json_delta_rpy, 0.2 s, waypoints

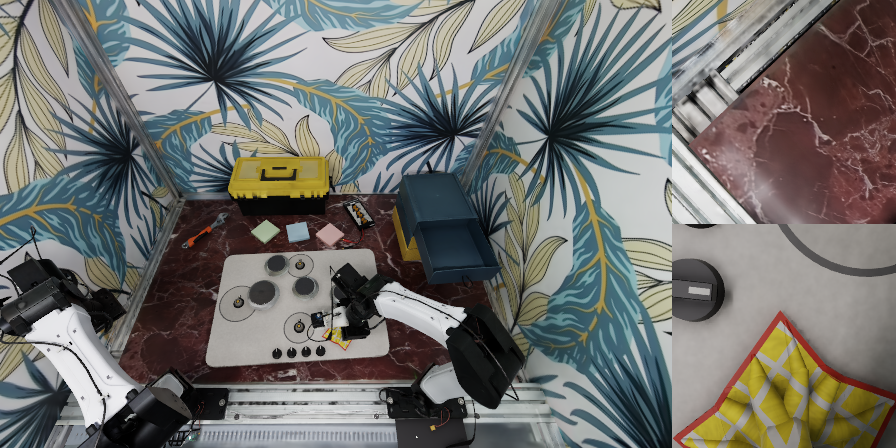R 172 -96 59, -4 30 -95, 98 18 1, 52. L 135 447 228, 26 27 -93, 73 -69 0, 52. Camera -113 -64 888, 62 -1 -78, -1 -100 1

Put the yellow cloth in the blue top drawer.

{"right": {"position": {"x": 1.8, "y": 5.5, "z": -2.3}, "rotation": {"roll": 1.7, "pitch": 0.7, "yaw": 0.9}, "grip": 0.55}, "left": {"position": {"x": 0.1, "y": 0.2, "z": -0.2}, "rotation": {"roll": 0.1, "pitch": 0.0, "yaw": 0.1}, "grip": 0.56}}
